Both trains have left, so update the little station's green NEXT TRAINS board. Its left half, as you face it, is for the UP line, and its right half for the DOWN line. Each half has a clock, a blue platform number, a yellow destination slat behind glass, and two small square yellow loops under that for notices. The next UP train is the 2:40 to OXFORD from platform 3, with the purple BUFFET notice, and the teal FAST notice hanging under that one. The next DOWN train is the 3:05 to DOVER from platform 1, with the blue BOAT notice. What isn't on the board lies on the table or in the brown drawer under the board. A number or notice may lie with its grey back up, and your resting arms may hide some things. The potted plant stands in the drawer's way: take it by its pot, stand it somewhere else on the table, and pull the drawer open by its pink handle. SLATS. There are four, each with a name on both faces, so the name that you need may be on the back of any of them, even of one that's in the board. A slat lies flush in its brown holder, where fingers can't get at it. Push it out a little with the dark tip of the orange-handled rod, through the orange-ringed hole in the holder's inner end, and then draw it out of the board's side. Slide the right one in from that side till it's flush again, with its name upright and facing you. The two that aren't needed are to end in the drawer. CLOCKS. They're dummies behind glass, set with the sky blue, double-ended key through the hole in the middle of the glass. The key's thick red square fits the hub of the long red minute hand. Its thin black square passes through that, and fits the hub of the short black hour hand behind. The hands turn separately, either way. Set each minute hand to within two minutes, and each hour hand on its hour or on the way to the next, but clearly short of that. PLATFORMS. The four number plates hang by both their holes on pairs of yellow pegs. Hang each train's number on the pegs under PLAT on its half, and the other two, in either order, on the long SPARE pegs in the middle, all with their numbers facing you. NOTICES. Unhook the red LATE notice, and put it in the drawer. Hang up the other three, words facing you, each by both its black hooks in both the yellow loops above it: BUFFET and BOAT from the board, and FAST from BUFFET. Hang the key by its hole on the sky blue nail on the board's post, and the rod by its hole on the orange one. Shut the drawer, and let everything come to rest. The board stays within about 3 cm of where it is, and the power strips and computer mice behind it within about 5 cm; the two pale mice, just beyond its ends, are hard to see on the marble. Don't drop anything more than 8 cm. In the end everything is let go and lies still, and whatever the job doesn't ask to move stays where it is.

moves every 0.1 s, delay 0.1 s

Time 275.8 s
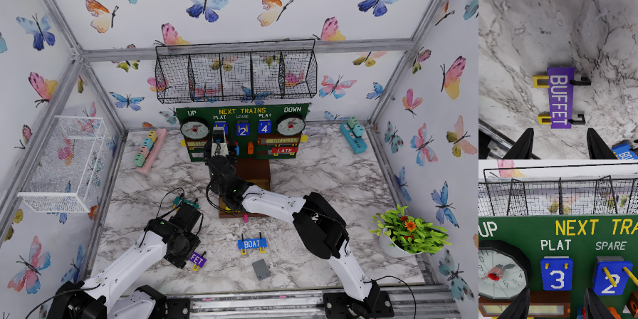C556 R481669392496499600600502504055 L454723311503600508551491585051

R499505501
R498505501
R499505501
R499505501
R499505501
R499505501
R499504501
R499504501 L501510501
R499504501 L502519502
R499503501 L503520503
R499503501 L504519506
R500502501 L505515509
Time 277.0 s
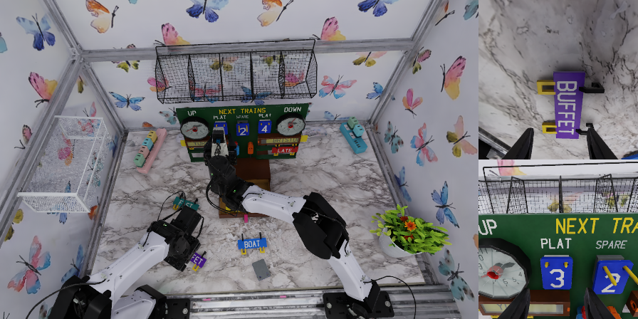C556 R481669392496500600600502504055 L453727309502600506551494586051

R499502501 L504515508
R500502501 L504512507
R499502500 L503511506
R499502501 L503510506
R499502501 L502509505
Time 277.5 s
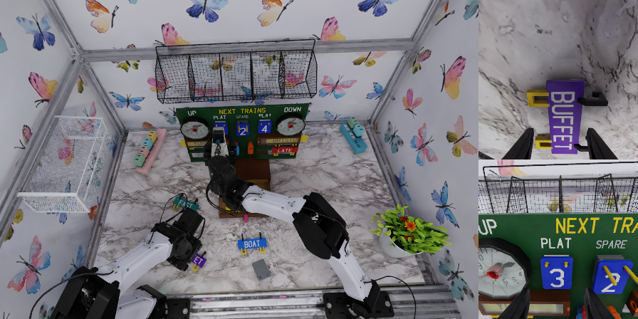C556 R481670392496500600600502504055 L454732310503600507551493586051

L502509504
L502509504
R500498500 L502508504
R500497500 L502505504
R500497500 L502503504
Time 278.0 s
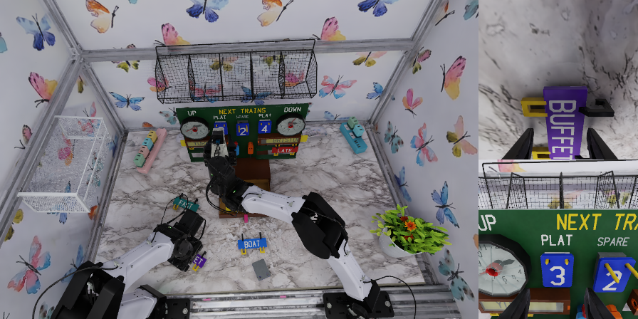C556 R481671392496500600600501504055 L454735311503600507551492586051

R500497500 L501502503
R500497500 L501502502
R500497500 L501502501
R500498500 L501502501
hold
